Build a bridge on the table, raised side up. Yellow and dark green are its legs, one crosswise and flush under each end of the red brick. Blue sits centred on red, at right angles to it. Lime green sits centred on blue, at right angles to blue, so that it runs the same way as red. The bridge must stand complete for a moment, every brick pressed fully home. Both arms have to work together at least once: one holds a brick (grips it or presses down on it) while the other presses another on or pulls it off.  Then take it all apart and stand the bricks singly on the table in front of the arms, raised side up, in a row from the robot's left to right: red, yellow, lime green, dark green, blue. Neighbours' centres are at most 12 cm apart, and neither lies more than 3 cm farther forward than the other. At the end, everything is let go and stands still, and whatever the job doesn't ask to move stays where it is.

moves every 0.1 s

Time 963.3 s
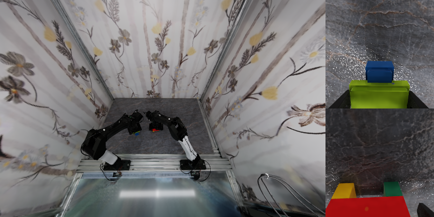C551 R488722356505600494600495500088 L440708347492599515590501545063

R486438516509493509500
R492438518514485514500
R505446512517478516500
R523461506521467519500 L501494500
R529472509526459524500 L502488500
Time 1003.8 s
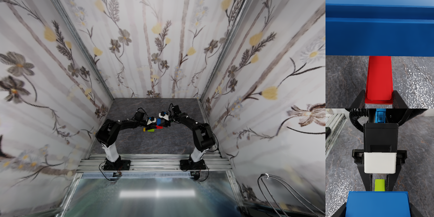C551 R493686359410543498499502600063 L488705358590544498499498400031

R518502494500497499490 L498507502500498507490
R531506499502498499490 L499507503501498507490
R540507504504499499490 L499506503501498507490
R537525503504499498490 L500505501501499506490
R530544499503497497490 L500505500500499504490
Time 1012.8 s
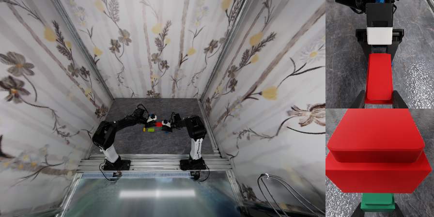C551 R500718360410543497497502600030 L488697359586551501501499400031

hold
hold
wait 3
L492502498499501500490
L484503495499503500490
R501491498498501500490 L473502495499502501490
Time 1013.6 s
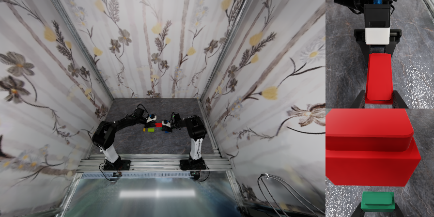C551 R500718359410543497498502600030 L486697358586551499500497400031

R501483495496501499490 L463500498500500501490
R500465502499503500490 L468494498501501500490
R498446511503504501490 L476490494502503500490
R496451513505513501490 L476500489502505500490
R494464511505521501490 L470507489503506500490
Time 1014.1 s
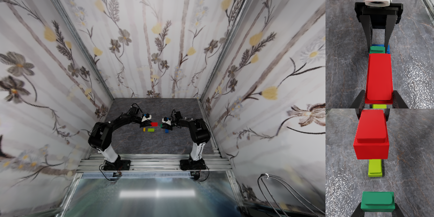C551 R500707360410544504505501600030 L475695359586551499500499400031

R493491505501537501490 L453517491502504500490
R488507506500550502490 L440526490501503500490
R486511513503561503490 L432535487499503500490
R488502526508568505490 L431541484497504500490
R489487534513565509490 L434544485496504500490
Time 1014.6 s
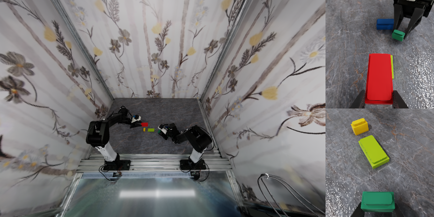C551 R493720351428555543553502585030 L450703361586552503503502400031

R491483535514561512490 L438539488498504499490
R500491531511547511490 L451534492500504498490
R505500526509534509490 L463534492500503498490
R507499524508522508490 L482535487497504498490
R505500519506514506490 L494534485496504499490
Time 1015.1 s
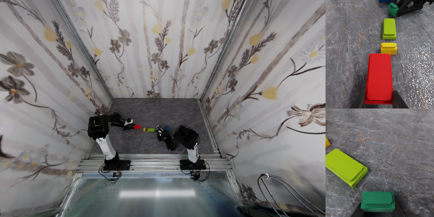C551 R491724356450547573582499557030 L433715362586551504503504400031

R505500512504509503490 L499527486495503499490
R504500508502506502490 L500523487495502500490
R503500506502505500490 L500519486494501500490
R503500505501504500490 L500516486494501500490
R503500505501504500522 L500515485493501500490
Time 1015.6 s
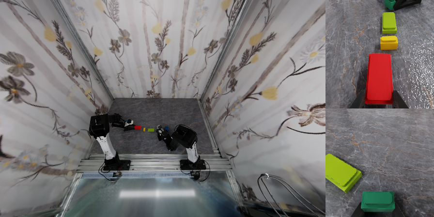C551 R492724357452545575584500554031 L433719362586550504501505400031

R502500505501504500522 L501514484493501499490
R501500504501503500519 L501514484493501499490
R499500502 L501513484493501499490
L500511487493501500490
L499506491496501500490
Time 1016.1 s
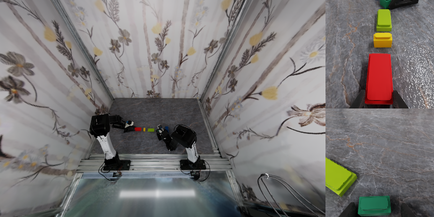C551 R492724358454544577586500551051 L433722360587549501501501400031

L499502494497500501521
L498502496498500501521
L499502497498500501519
hold
hold
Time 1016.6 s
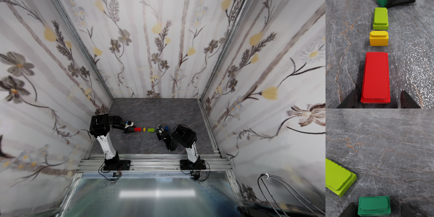C551 R492724358455544577586500551051 L433722358586550500500499400050

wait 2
R504500494498500498500
R509499489496500495500
R508483483497497496500 L496493500498499500500
R506467478498494497500 L492486498496499500500
R506459485500490500500 L487474503497495502500
